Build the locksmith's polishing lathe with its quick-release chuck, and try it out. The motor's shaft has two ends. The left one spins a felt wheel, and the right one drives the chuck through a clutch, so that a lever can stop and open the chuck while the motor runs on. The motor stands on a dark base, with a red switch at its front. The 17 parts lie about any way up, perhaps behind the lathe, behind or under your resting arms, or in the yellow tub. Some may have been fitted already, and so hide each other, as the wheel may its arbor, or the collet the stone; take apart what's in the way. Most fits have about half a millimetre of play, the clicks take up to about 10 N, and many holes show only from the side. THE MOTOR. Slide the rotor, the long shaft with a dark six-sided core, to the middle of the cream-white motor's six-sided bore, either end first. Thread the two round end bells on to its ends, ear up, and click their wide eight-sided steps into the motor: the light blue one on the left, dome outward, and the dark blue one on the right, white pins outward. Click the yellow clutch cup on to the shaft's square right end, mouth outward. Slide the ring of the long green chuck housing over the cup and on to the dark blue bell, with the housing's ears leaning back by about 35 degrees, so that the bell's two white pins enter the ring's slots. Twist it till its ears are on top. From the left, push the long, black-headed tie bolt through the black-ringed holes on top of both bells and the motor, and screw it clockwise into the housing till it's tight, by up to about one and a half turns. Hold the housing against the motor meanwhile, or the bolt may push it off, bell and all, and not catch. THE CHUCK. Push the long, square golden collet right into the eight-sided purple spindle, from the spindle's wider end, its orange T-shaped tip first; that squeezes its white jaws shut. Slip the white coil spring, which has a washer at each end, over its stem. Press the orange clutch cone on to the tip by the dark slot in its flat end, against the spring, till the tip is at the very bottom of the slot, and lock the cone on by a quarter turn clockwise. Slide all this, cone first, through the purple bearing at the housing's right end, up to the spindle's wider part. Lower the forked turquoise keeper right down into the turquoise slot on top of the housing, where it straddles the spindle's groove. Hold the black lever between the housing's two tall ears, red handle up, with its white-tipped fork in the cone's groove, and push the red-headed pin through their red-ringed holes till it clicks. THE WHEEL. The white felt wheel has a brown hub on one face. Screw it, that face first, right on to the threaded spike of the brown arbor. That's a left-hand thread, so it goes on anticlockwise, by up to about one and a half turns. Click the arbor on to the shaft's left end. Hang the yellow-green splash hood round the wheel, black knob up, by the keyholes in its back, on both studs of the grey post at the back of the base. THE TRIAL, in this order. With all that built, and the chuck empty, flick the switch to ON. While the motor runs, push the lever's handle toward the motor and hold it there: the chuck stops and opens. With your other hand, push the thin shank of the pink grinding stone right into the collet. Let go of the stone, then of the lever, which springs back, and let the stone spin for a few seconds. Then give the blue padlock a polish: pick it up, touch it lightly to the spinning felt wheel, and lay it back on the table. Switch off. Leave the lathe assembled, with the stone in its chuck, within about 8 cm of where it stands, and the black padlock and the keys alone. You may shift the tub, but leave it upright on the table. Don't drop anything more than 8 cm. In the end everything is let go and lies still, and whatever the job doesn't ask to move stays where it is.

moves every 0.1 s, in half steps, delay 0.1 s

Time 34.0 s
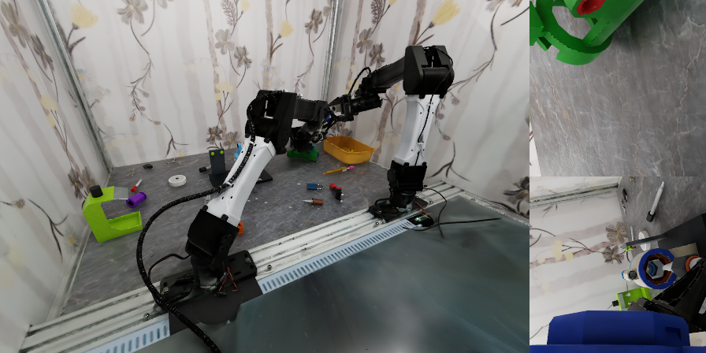C529 R562551471403525502524596485050 L530588464474571565528570435012

L503492500
L503492500
L503492500
L503492500
L490488498503500497490
L478484495505500496490
L463484487
L453480490506500495490
L454480492506500495490
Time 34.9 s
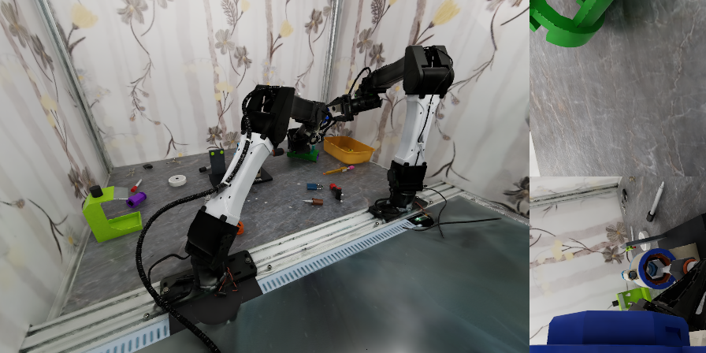C529 R562551471403525502524596485050 L525588460473571565528570434012

L462484495506500495490
L473490496505502496490
L481496495
L485498494
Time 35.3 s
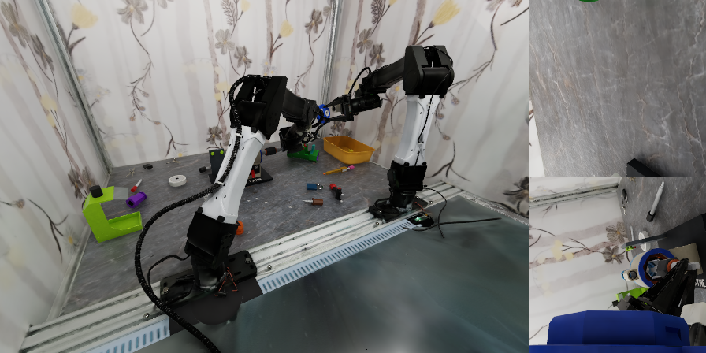C529 R562551471403525502524596485050 L519586459473570566528571436012

L486496496
L486494496
L485494497
L485496497500500497490
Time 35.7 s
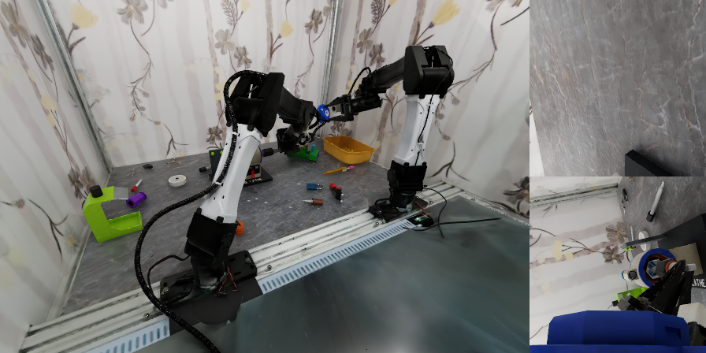C529 R562551471403525502524596485050 L516587457473570566528571435012

L487496497
L493498501
hold
hold
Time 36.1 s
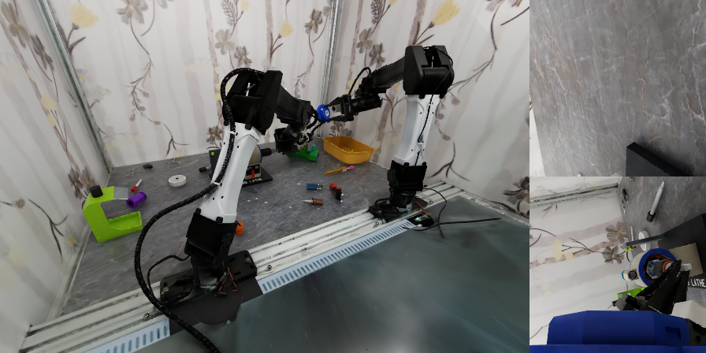C529 R562551471403525502524596485050 L514587456473570566528571436012

hold
hold
L500498500
L500496500
L498496501
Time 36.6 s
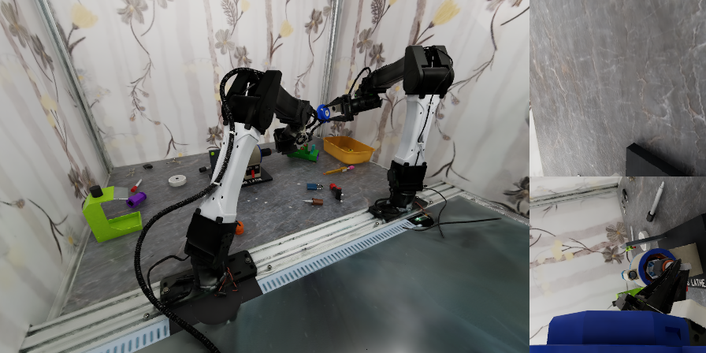C529 R562551471403525502524596485050 L514586457474571566529571436012

L493498498
L488500495
L488500495
L489500496
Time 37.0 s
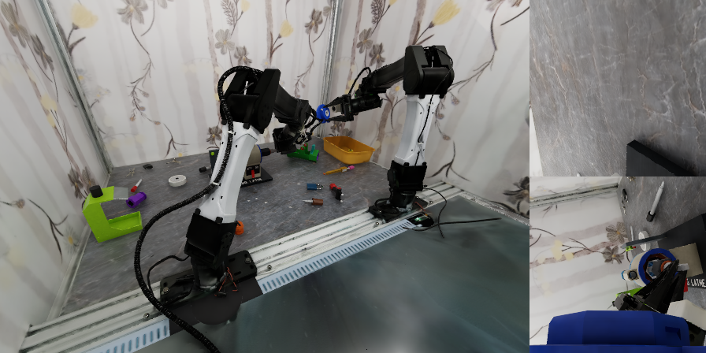C529 R562551471403525502524596485050 L512586456474571566529571435012

L490498498
L490502498
L489500496
L486500496
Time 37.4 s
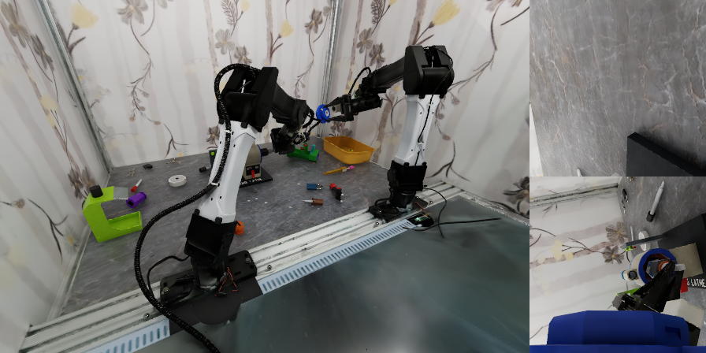C529 R562551471403525502524596485050 L511586455474571566529571435012

L489500496
L489500496
L489500496
L492502496
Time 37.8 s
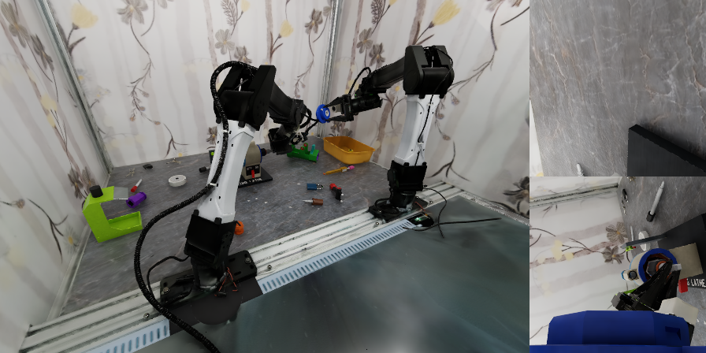C529 R562551471403525502524596485050 L508586454474571566529571435012

L489502496
L487502497
L486502496
L485500497
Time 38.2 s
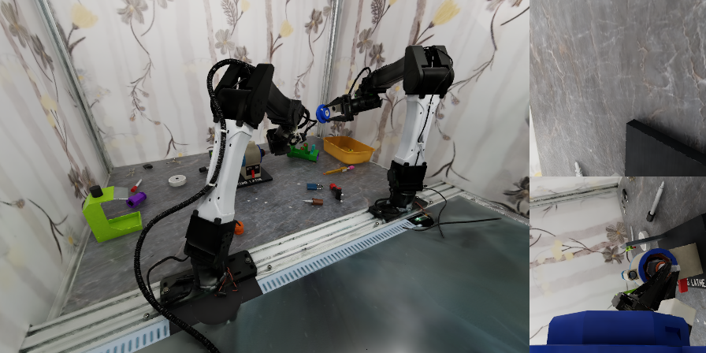C529 R562551471403525502524596485050 L507586453475571566529570435012

L486500496
L486500496
L486500496
L486500496
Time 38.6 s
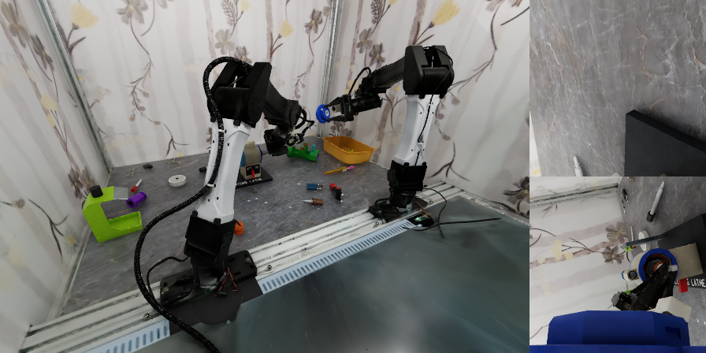C529 R562551471403525502524596485050 L505587452475571566529570435012

L489500496
L487500497
L486498496
L487500497
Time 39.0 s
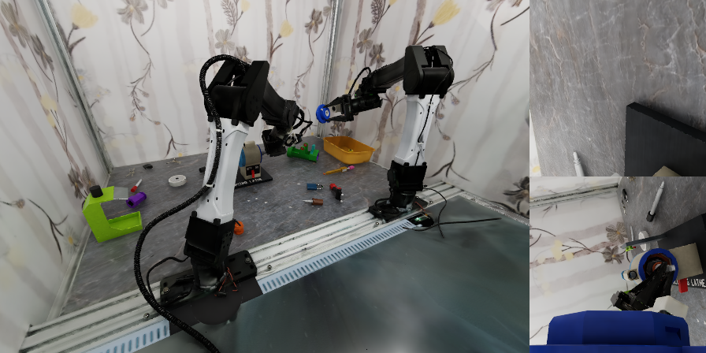C529 R562551471403525502524596485050 L503587451475571566529570435012

L486500496
L486500496
L488500495
L490500498
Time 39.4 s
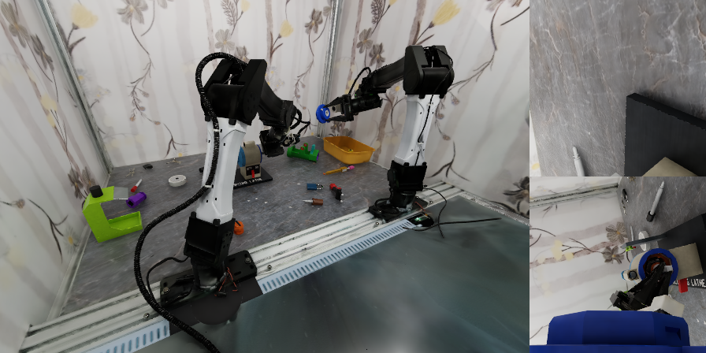C529 R562551471403525502524596485050 L501587450475571566529571435012

L493500498
L493500498
L493502498
L493502498
L492502499
L493502498
L493502498
L493502498
L493502498
L493502498
L493502498
L493502498
L493502498
L500500500500500500490
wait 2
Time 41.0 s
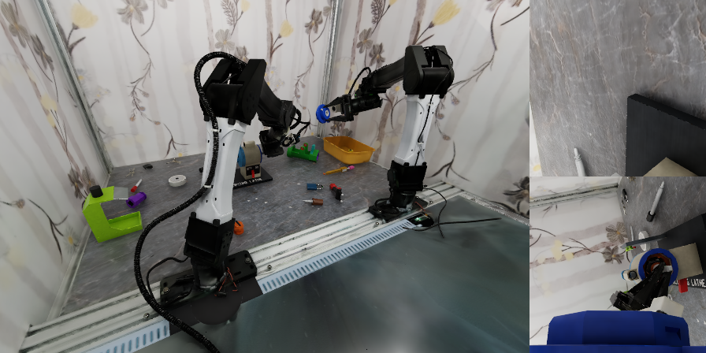C529 R562551471403525502524596485050 L501587450476570567529571436012

hold
L500500500500500500514
L500500500500500500511
L500500500500500500509
L510502499
L513506500
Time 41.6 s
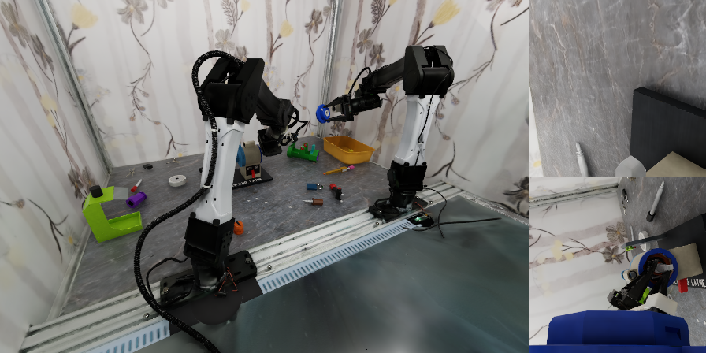C529 R562551471403525502524596485050 L499586450475570567530571436023

L513506500
L520492483
L526478468
L528462456
L526450450
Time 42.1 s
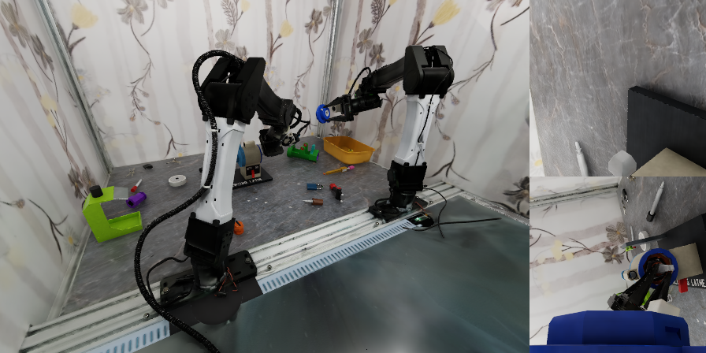C529 R562551471403525502524596485050 L502584447475570567528571435023

L512464464
L502486477
L498506488
L499514493
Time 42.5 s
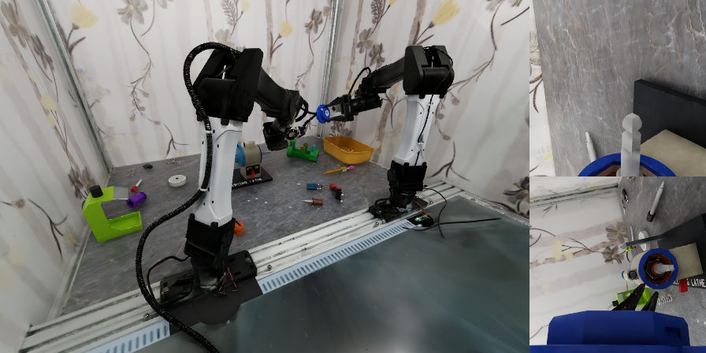C529 R562551471403525502524596485050 L504577444476569568529572437023

L499512496
L500510497
L500510497
L502508499
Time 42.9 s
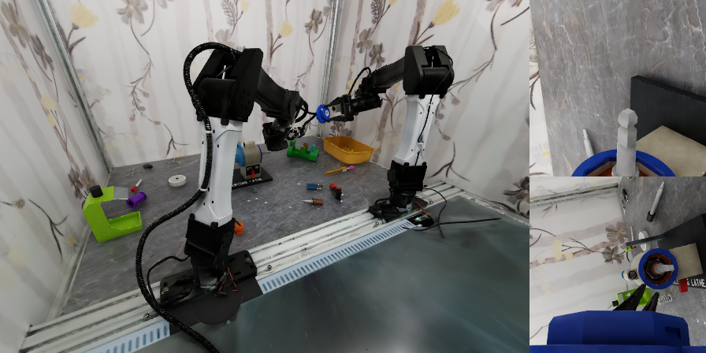C529 R562551471403525502524596485050 L503578443475570567529572437023

L502508499
L502506499
L503506500
L503506500
L503506500
L503504500
L501504502
L500504500
L500504500
L500504500
L500504500
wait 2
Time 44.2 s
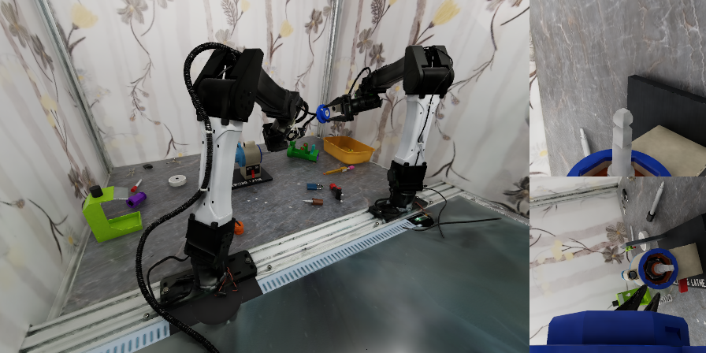C529 R562551471403525502524596485050 L504578443475570567529571436023

hold
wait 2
R493508498513494497490 L486482483501508489500
R485516497527490495490 L472464466502516477500
R485516497527492495490 L477454467504518476500
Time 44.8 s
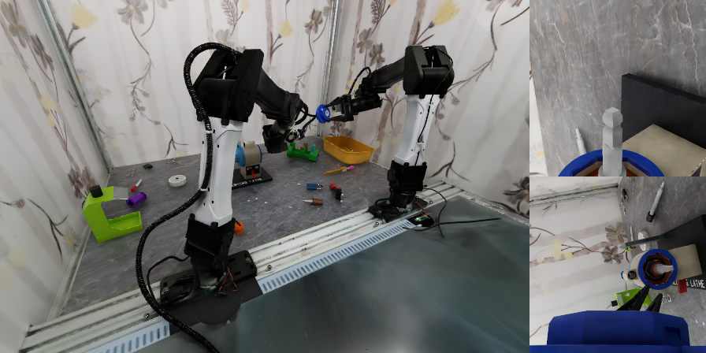C529 R562551471403525502524596489050 L502582439477574564529568432023

R478522495535488495490 L477414472514520467500
R475520495543486493490 L490402472518526462500
R479510497540488492490 L495428473513526468500
R478510495545486494490 L493426470512528467500
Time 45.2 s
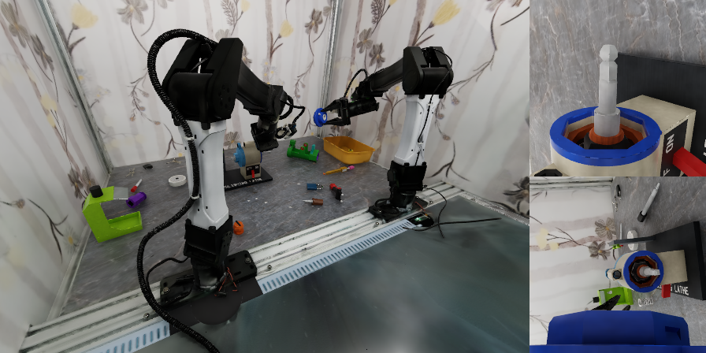C529 R559555470404527500527596503050 L495573433491574567534565432023

R478510495549484493490 L496426464510532463500
R481506495542488494490 L499438467510528468500
R478508495546486493490 L496426461513530466500
R478510495550486492490 L497426453512534464500
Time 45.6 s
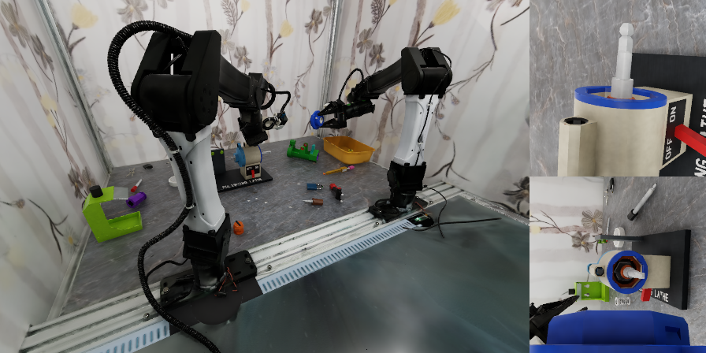C529 R556558469404529498528594520050 L492566428506572569538562432023

R481504495545488494490 L502442459508530470500
R478506495547486494490 L497434453508532470500
R477506498550484495490 L500432448509536467500
R480504498543488495490 L506444451507532471500
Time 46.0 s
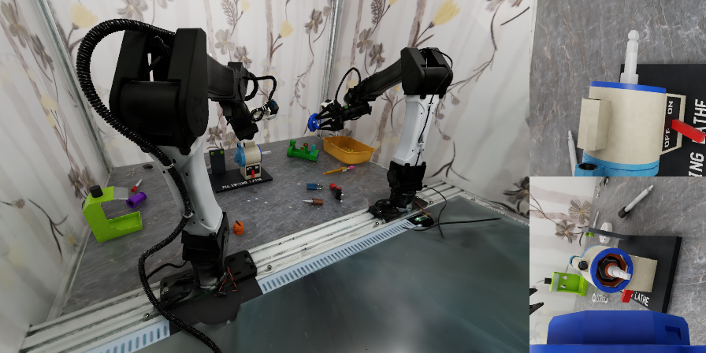C529 R553560468405531496528588538050 L488559423522569569541557429023

R477508498547486494490 L512454464506526479500
R476510496552486493490 L528472477505522488500
R471512496559482493490 L527480485505518491500
R469512497562480493490 L521478491508514494500
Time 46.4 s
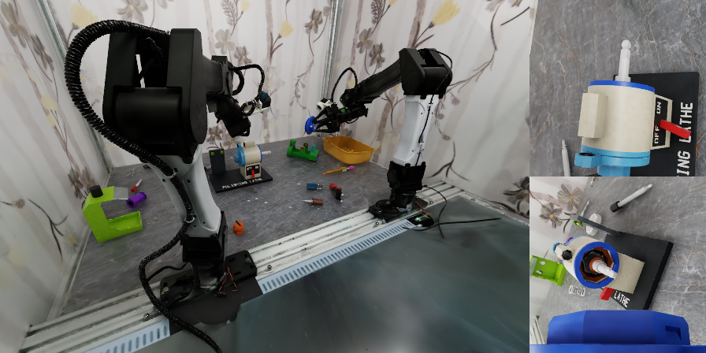C529 R549563466406534495526579556050 L487556419530567568541555427023

R469510500565480493490 L518478493508512494500
R470512502565482493490 L515478493506512495500
R470512502565482493490 L513478494507510496500
R470510502566482495490 L509482495506506498500
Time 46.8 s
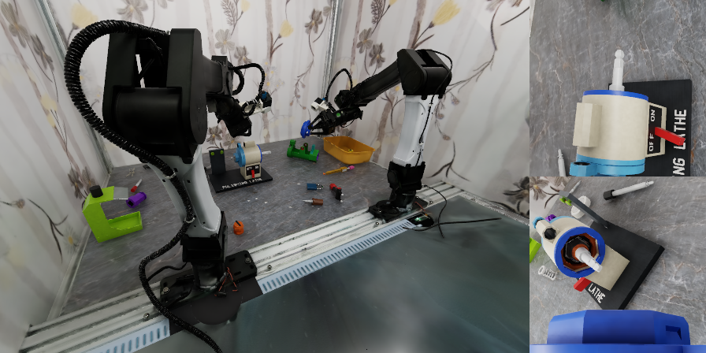C529 R545567464408539493521562576050 L489555419535566567539555426023

R470508504567482496490 L506484498506504498500
R470508504567482496490 L501490502
R468508506567482496490 L500496503
R467506507569482495490 L498498504
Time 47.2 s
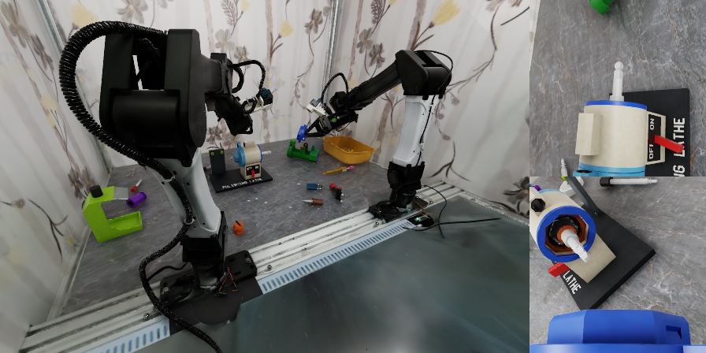C529 R541570463409542494514543589050 L490554418537564567538555426023

R467506507569482495490 L498498504
R468504508567482496490 L498498504
R469504510567484496490 L498498504
R468502511567484496490 L498498504
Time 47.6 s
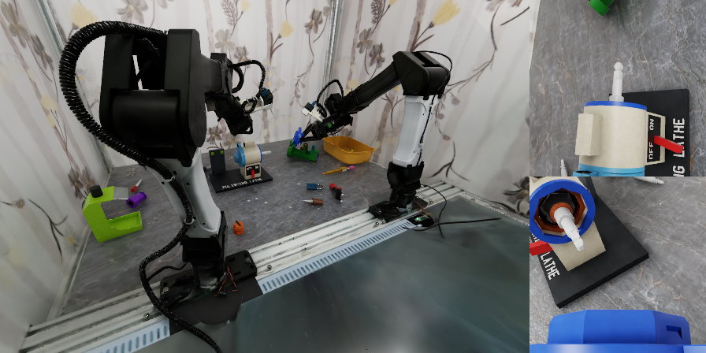C529 R536574461411546495504519598050 L490554418537564567538555426023

R466502510567484496490 L498498504
R465500511568484498490 L498500504
R466502513568484498490
R466502513567484499490
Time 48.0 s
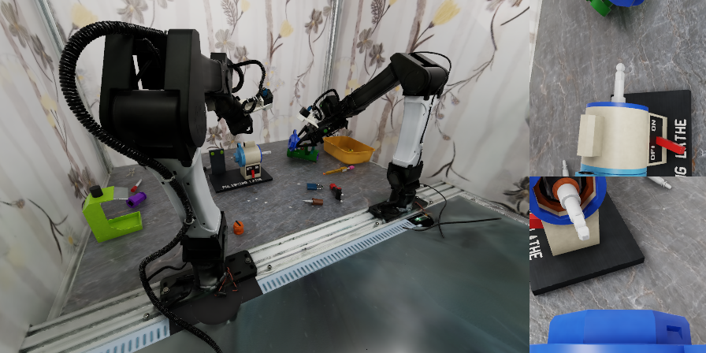C529 R531578459413550498492490599050 L490553418537563568538556427023

R466500515567484499490
R466502515567484499490
R463504515567486499490
R463508515566486497490
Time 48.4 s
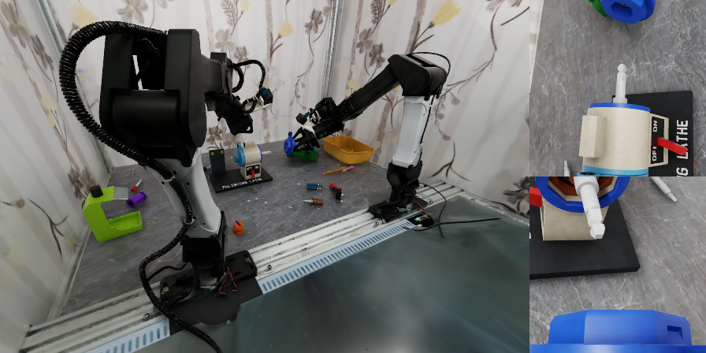C529 R527581457414551502480464591050 L490553418537563568538556427023

R463510515564486499490
R463510518564486499490
R462508516554492499490
R462500514543496501490
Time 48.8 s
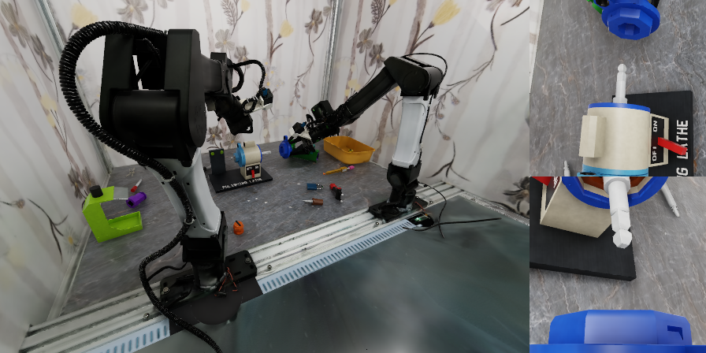C529 R523584456415552505471446579050 L490553418537563568538556427023

R465494514534500503490
R469490516527502504490
R472492516521504503490
R473494515519504505490
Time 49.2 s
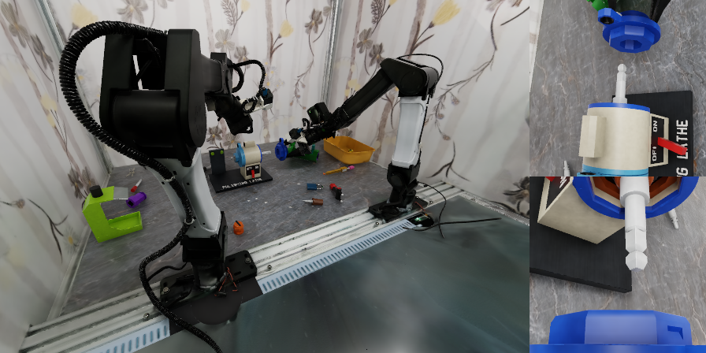C529 R519585454415553508467437570050 L490553418537563568538556427023

R472492513519504505490
R472490513519504505490
R477490514517504504490
R483488517514506504490
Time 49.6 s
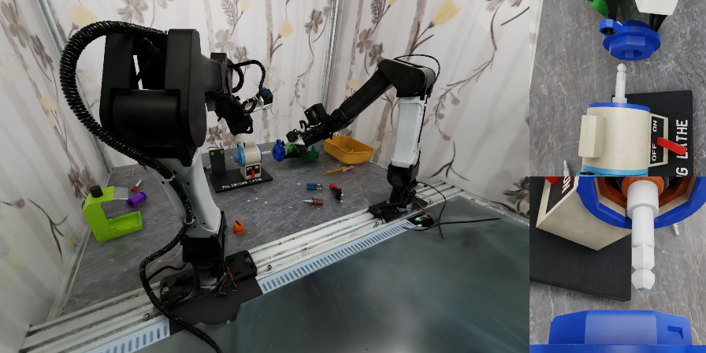C529 R517586453415553508465434567050 L490553419537563568538556427023

R487488519511506504490
R487486519509506505490
R488486517509506505490
R487486519509506505490
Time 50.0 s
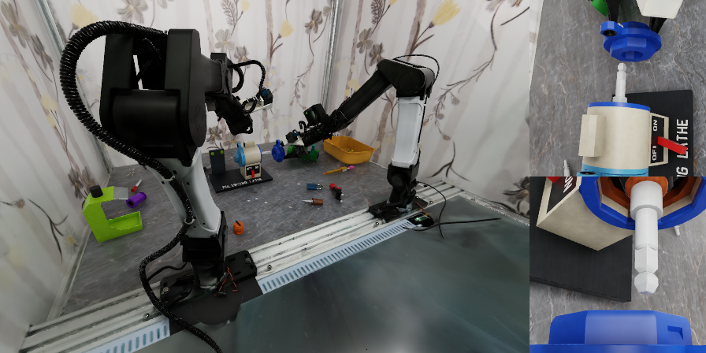C529 R516586454416553509465433566050 L490553419537564568538556427023

R487486516508506506490
R490486513507504505490
R494488508504502505490
R497490505
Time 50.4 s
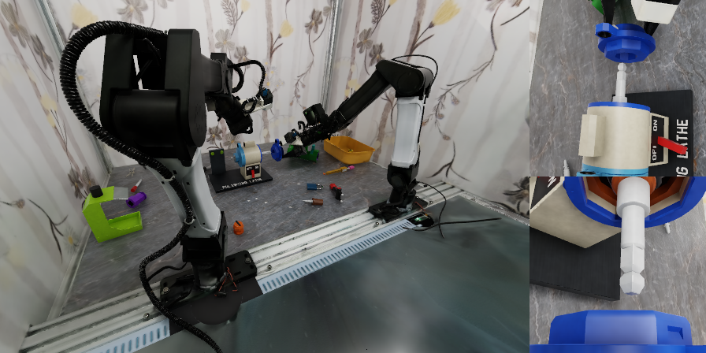C529 R515585455415551513467430564050 L490553419537564568539556427023

R497494503
R498496501
hold
hold
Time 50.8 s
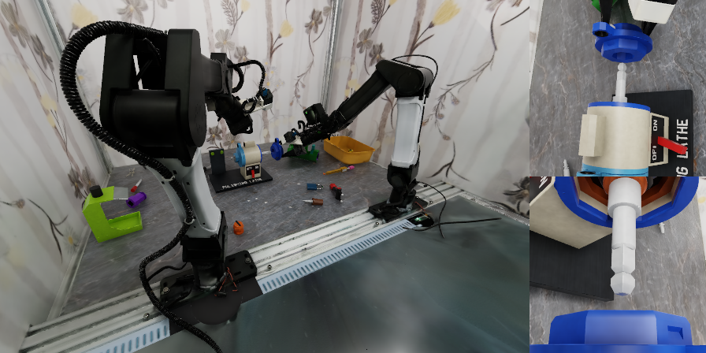C529 R515585456415550513468430563050 L489553419537564568539556427023

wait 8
R502498499498500501490
hold
R500498497
R499498498498502501490
R493498495
R488498495
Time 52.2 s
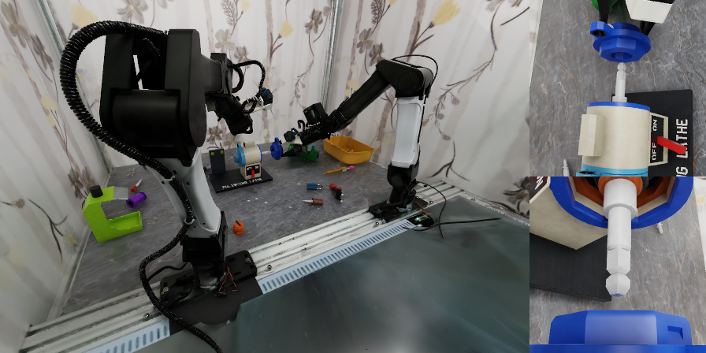C529 R515584456415550513469430564050 L489553419537564568539556427023

R486498493
R483498496
R482498497
R483498501
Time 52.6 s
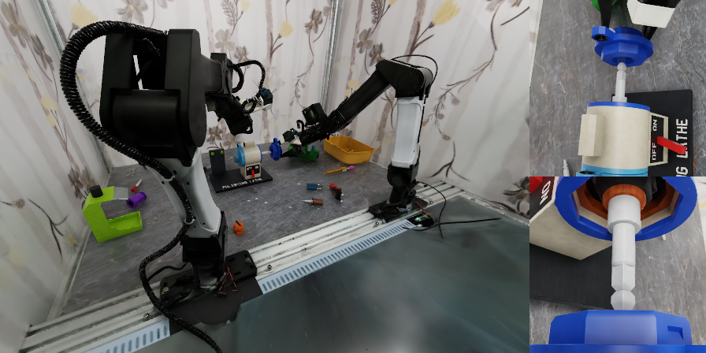C529 R513584454414550512468431565050 L489553419537564568539556427023

R482500500
R483500501
R483500501
R483498501
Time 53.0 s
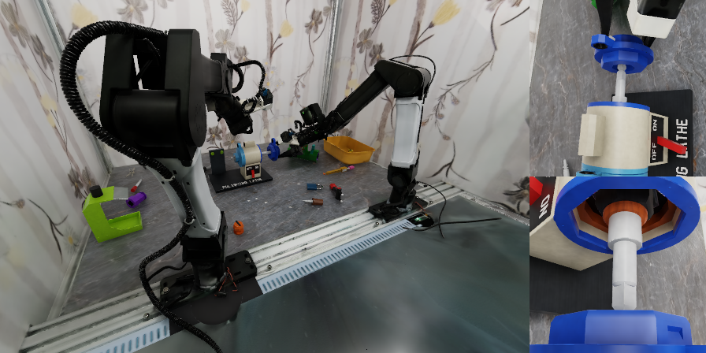C529 R511584453414550511468431565050 L489553419537564568539556427023

R481498503
R483498504
R481498503
R482498500
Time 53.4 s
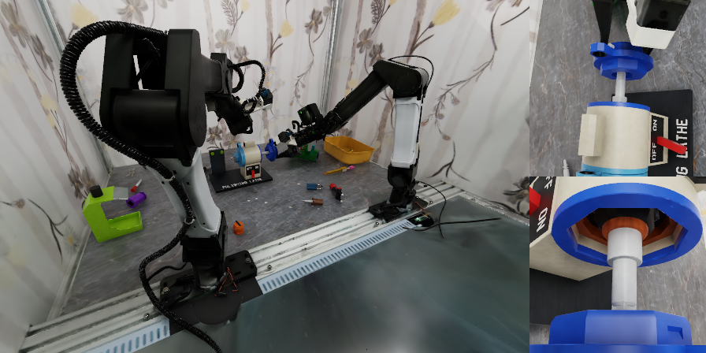C529 R509584452414550511468431565050 L489553419537564568539556427023

R483498501
R482498500
R482498500
R482498500
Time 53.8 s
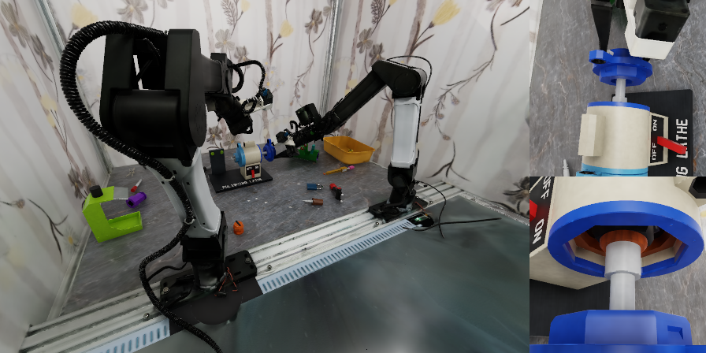C529 R506584451414550512468431565050 L489553419537564568539556427023

R482498500
R482498500
R482498500
R482498500
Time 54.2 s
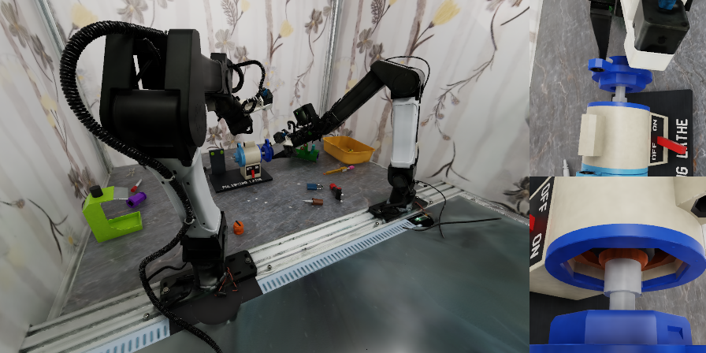C529 R504584450414550512468431565050 L489553419537564568539556427023

R480500498
R482498500
R482498500
R480498498
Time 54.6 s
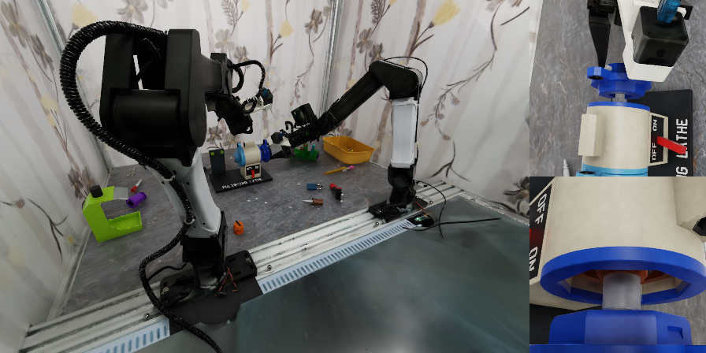C529 R502584449415550512468431565050 L489553419537564568539556427023

R482498500
R482498497503502503490
R482498497
R482498497
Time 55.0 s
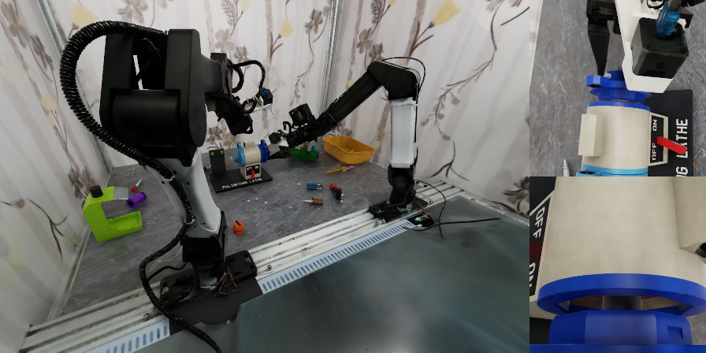C529 R500584448414550512468431565050 L489553419537564568539556427023

R485498497
R490498501
R491498502
R491500502
